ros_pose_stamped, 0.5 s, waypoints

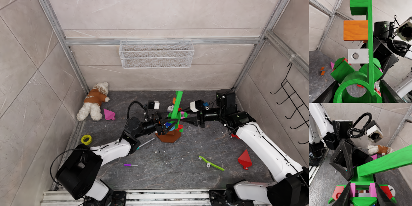R 273 -64 333, 12 96 -25, 97 -6 22, 34. L 279 -21 307, 27 -94 19, -85 -14 50, 64. Camera -122 67 897, 64 -1 -77, -1 -100 0
right_pose: {position: {x: 0.2725, y: -0.0641, z: 0.3331}, orientation: {x: -0.527, y: -0.587, z: -0.504, w: 0.351}}
right_gripper: {position: 0.0339}
left_pose: {position: {x: 0.2793, y: -0.0209, z: 0.3067}, orientation: {x: 0.591, y: -0.236, z: 0.471, w: 0.610}}
left_gripper: {position: 0.0641}

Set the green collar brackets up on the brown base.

right_pose: {position: {x: 0.2713, y: -0.0644, z: 0.3347}, orientation: {x: -0.526, y: -0.588, z: -0.505, w: 0.350}}
right_gripper: {position: 0.0096}
left_pose: {position: {x: 0.2793, y: -0.0214, z: 0.3033}, orientation: {x: 0.595, y: -0.237, z: 0.465, w: 0.611}}
left_gripper: {position: 0.0647}
